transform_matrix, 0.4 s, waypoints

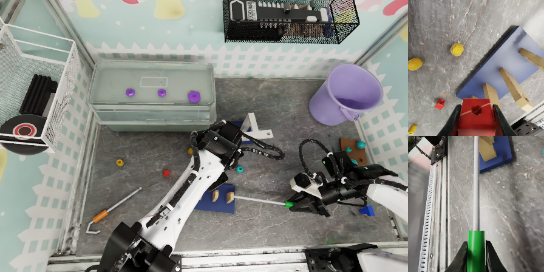R 171 -156 84, -22 74 -64, 87 -15 -47, 19. L 265 122 112, 0 1 -100, -87 -50 0, 32. Camera 127 179 750, 40 -8 -91, -4 -100 7
right matrix: 0.440 0.871 -0.218 0.171 0.659 -0.149 0.737 -0.156 0.610 -0.468 -0.640 0.084; gripper: 0.019
left matrix: 0.495 -0.869 -0.004 0.265 -0.869 -0.495 0.005 0.122 -0.007 0.001 -1.000 0.112; gripper: 0.032

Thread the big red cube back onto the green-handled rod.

right matrix: 0.442 0.870 -0.218 0.171 0.660 -0.150 0.736 -0.157 0.608 -0.469 -0.641 0.083; gripper: 0.000
left matrix: 0.211 -0.977 0.007 0.230 -0.977 -0.211 -0.004 0.089 0.005 -0.006 -1.000 0.148; gripper: 0.000
